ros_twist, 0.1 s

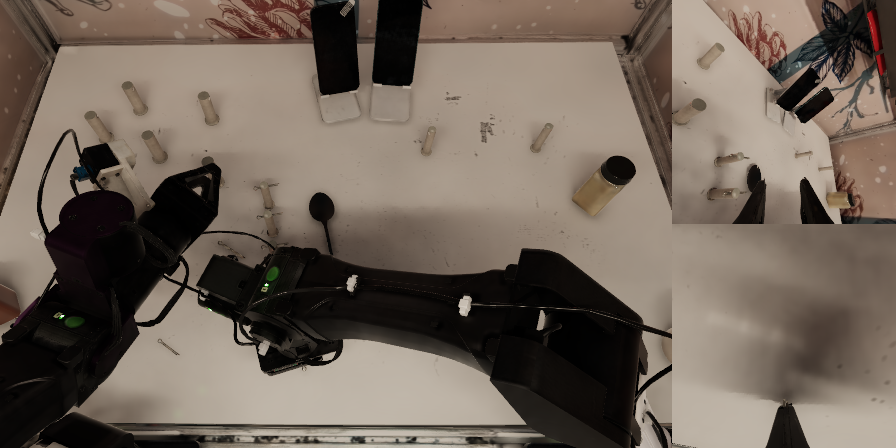R 150 85 22, -1 3 -100, 30 -95 -3, 2. L 324 194 190, 90 -31 -31, 7 -59 81, 24. Camera 9 30 700, 44 1 -90, 1 -100 -1

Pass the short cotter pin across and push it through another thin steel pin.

right_twist: {linear: {x: 0.199, y: -0.102, z: 0.130}, angular: {x: 0.67, y: 0.18, z: -1.32}}
right_gripper: {position: 0.000}
left_twist: {linear: {x: -0.013, y: -0.026, z: 0.000}, angular: {x: -0.02, y: 0.01, z: -0.10}}
left_gripper: {position: 0.025}
